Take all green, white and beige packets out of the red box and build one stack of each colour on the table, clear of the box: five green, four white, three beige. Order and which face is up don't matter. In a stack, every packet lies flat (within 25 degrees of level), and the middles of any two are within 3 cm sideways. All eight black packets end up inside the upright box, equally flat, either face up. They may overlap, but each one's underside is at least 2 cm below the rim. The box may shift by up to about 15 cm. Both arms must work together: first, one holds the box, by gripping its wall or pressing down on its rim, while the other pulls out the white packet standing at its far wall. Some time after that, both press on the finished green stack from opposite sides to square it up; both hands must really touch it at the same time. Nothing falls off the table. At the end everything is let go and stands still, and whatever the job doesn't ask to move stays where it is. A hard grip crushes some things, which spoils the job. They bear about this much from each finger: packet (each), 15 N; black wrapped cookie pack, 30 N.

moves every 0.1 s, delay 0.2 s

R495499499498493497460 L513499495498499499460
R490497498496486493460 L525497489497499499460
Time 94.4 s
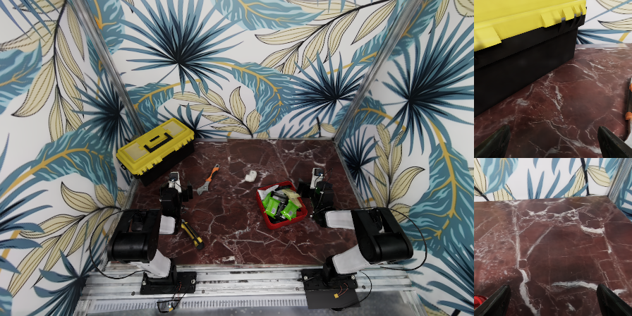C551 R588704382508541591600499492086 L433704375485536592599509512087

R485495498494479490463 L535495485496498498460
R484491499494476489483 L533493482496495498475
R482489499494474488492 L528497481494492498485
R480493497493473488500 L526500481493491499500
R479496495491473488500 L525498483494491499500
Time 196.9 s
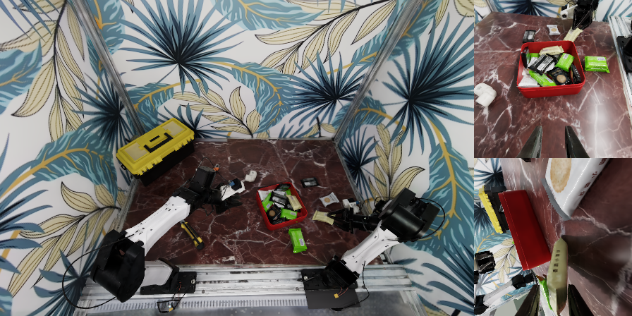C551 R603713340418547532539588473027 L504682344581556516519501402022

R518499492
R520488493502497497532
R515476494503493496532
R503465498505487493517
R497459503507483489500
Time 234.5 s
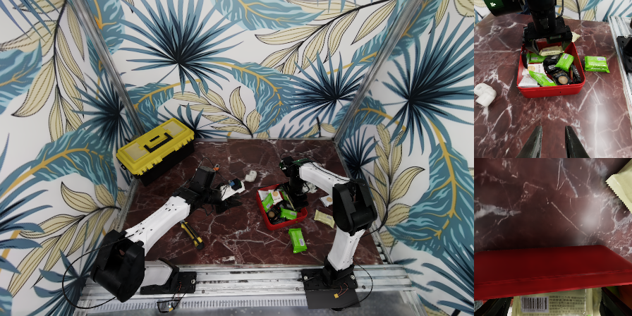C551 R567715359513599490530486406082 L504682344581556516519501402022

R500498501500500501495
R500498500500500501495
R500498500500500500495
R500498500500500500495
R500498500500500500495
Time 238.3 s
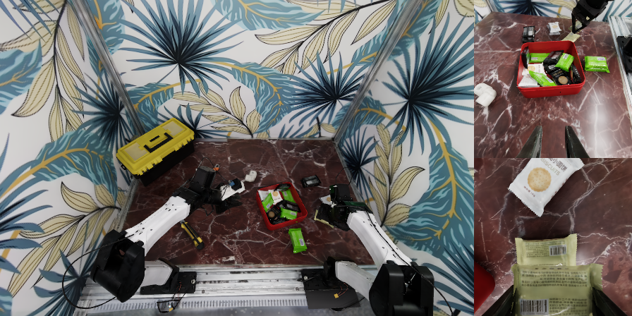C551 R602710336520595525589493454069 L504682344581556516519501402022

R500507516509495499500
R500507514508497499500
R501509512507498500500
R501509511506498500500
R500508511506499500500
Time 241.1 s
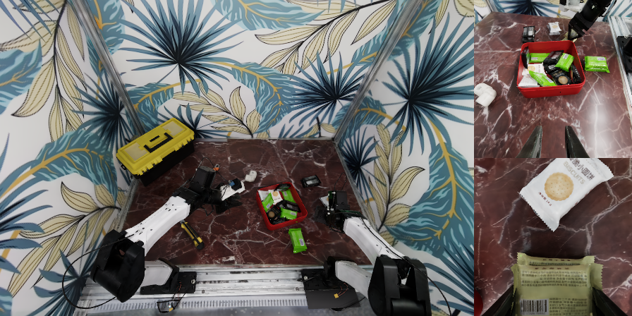C551 R602718340519591536593495463072 L504682344581556516519501402022

hold
hold
hold
R500485500
R499470501499501500500
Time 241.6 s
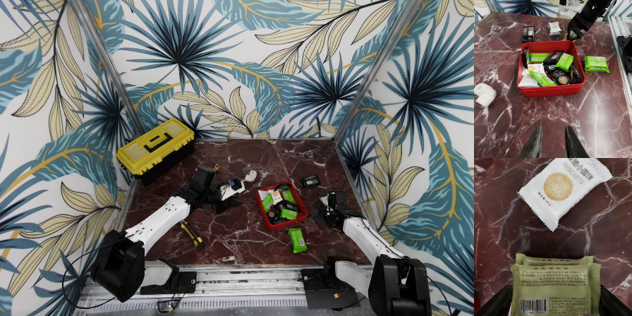C551 R602718340521591536593493463082 L504682344581556516519501402022

R492451502495506505500
R484441500491511510500
R472456494487513513500
R462478485483514515500
R458496478481513515500
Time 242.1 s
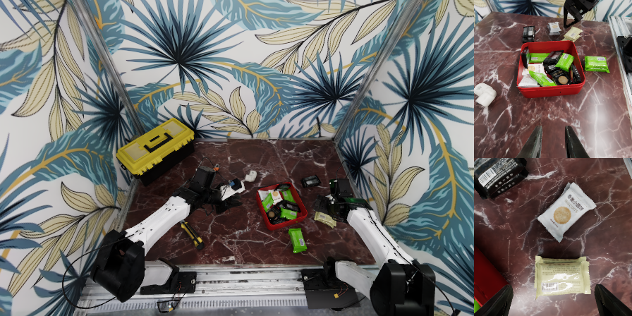C551 R600701346519591536591496460082 L504682344581556516519501402022

R457500480482514513495
R456499486486514512495
R454500490488514512495
R468500491490513509495
R468499492491513509495
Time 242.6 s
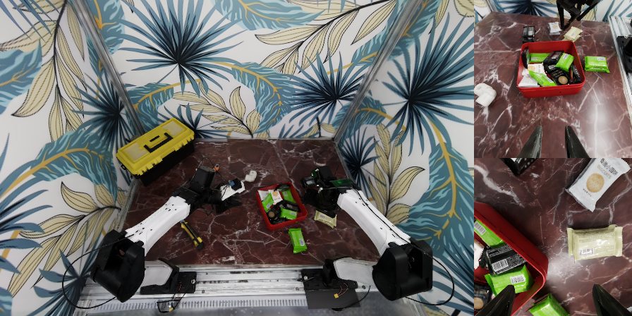C551 R582697344510598518587501451077 L504682344581556516519501402022

R464498494490513510495
R456499495490512511495
R467499495491510509495
R467499493490511508495
R465498493490511509495
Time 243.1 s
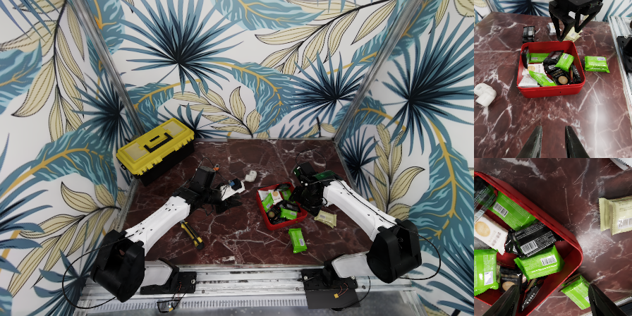C551 R567698344502600509581504442068 L504682344581556516519501402022

R460498494489511509495
R467499493490510508495
R474502493490510507495
R479504493491509507495
R481505494491507506495
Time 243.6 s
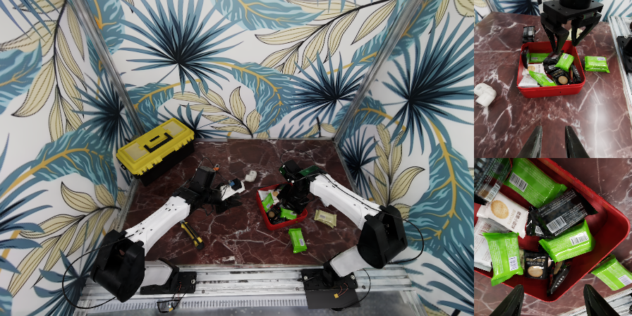C551 R554698345494600502575506434059 L504682344581556516519501402022

R483505495492506506495
R484503497494505506500
R486501498495505505500
R487501498496504505500
R487501498495504505500
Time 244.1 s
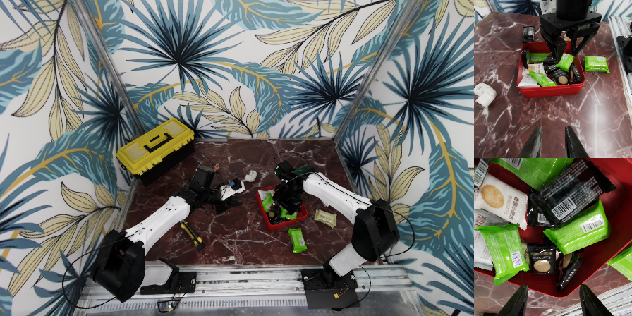C551 R549701344489599496570504429051 L504682344581556516519501402022

R487502498495503504500
R489501498495503504500
R492500498496502503500
R495498497497502503500
R496497497498501502500
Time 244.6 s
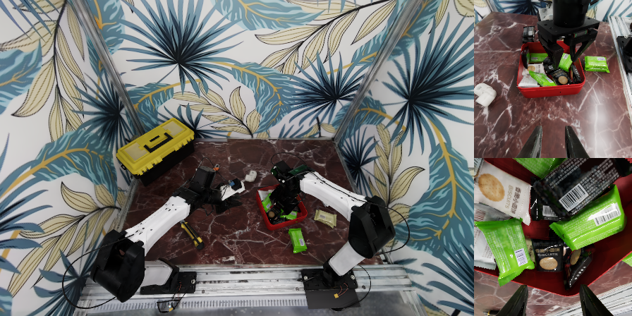C551 R545702344486599493567505426051 L504682344581556516519501402022

R497497497498501502500
R497498497497501502500
R498498497
R499498497
R501500497
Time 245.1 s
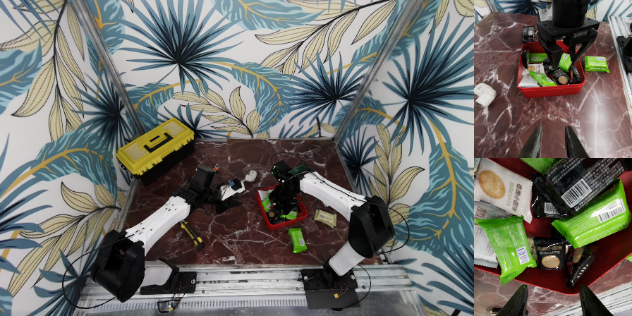C551 R544702344484598493567506426051 L504682344581556516519501402022

R502501497
R502501498
R502501499
hold
hold
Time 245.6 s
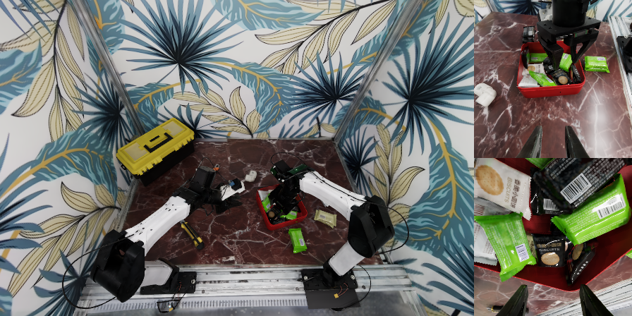C551 R544701343483598491566505425051 L504682344581556516519501402022

hold
R500503501
R500506501501499500500
R499507501
R499509501502498501500
R499512500502498502500
R499513500
R499512501502498502500
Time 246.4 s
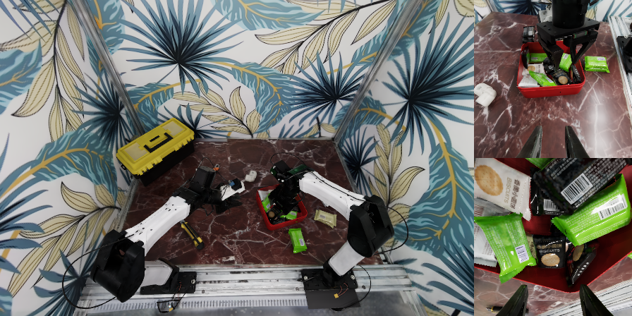C551 R544702343483598491566505425051 L504682344581556516519501402022

R498511502503498502500
R498512501503497502500
R498512501502497502500
R498512502503497503500
R498511502503497502500
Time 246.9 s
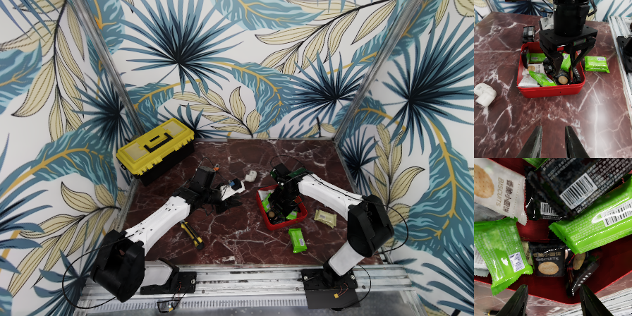C551 R544706343483598492567506426051 L504682344581556516519501402022

R498512501502497502500
R498511502502498502500
R499512502502498501500
R499513501
R499513501
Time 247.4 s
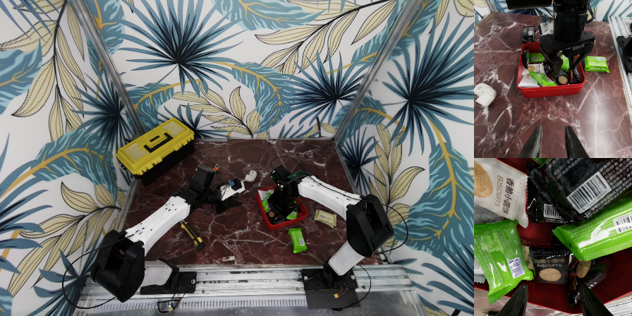C551 R543709343481598493568508427051 L504682344581556516519501402022

R499512501
R499513501
R499513501
R500513501
R500513501
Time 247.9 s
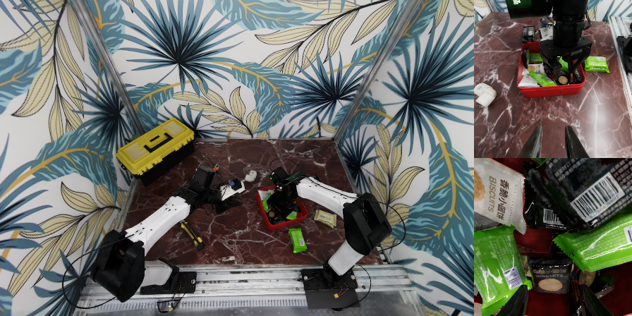C551 R543712344481598493568508427051 L504682344581556516519501402022

R499513501
R499511501
R500509500
R501507500
R501507499
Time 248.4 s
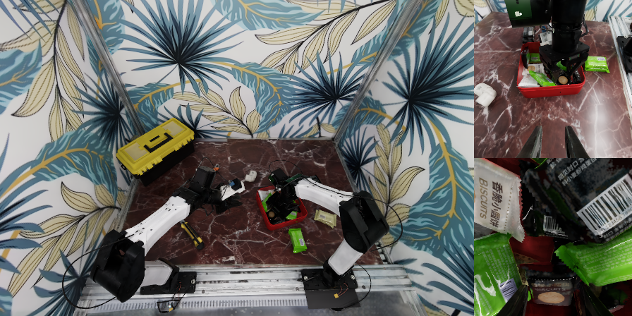C551 R542715344481598493568508427051 L504682344581556516519501402022

R501507499
R500506499501498501495
R500505499500498501495
R500503499500499500495
R500501500500499500495
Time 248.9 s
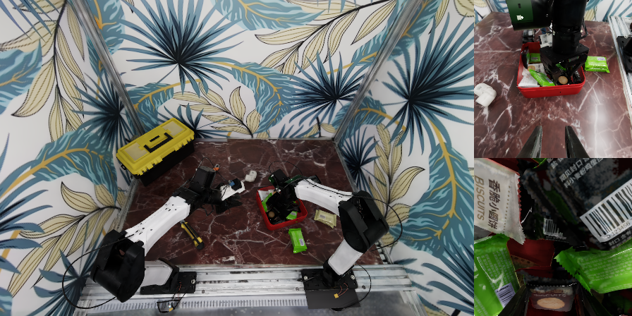C551 R542716344480598494568509428048 L504682344581556516519501402022

R501500500500500500495
R501500499500500500495
R501500499500500500495
R500500499500500500495
hold
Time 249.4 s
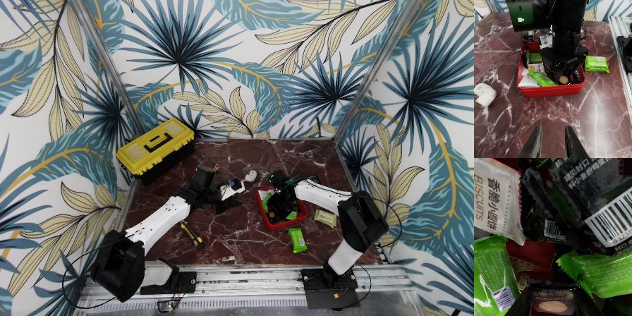C551 R542717344480598494569510428040 L504682344581556516519501402022

hold
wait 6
R503489501499500500495
R506479502499500500495
R505456502500500500495
R503434504501500500508
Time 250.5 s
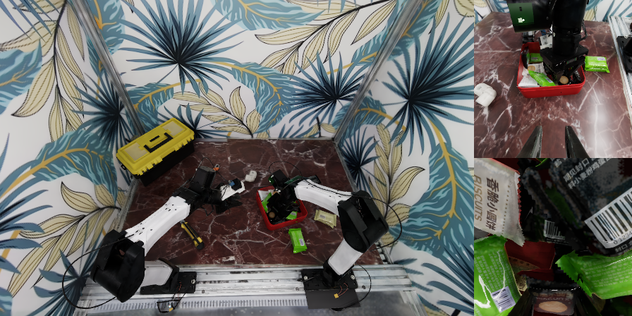C551 R543716344481598493569509428036 L504682344581556516519501402022

R506423508502503501500
R512424508500506500500
R527454510497508498500
R535479513495509498500
R539497517495509498500
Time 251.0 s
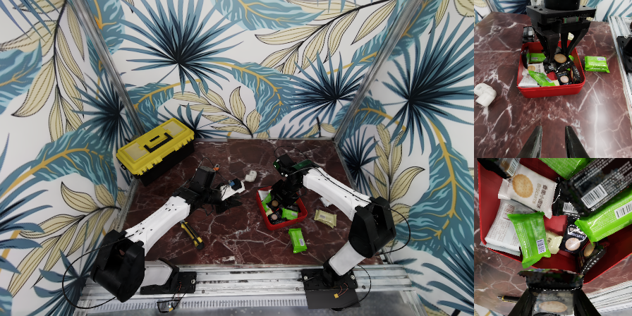C551 R544694349478598497566512426036 L504682344581556516519501402022

R527500515496505499500
R523500521498504499500
R524498525500505500500
R529498530500506500500
R525498524501505500500
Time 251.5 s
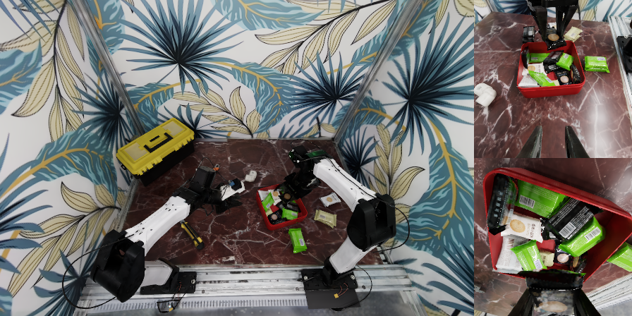C551 R556693355481598494557506418036 L504682344581556516519501402022

R524499524500504500500
R526500524500505500500
R530500531500506500500
R526500524500505500500
R525500523500505499500
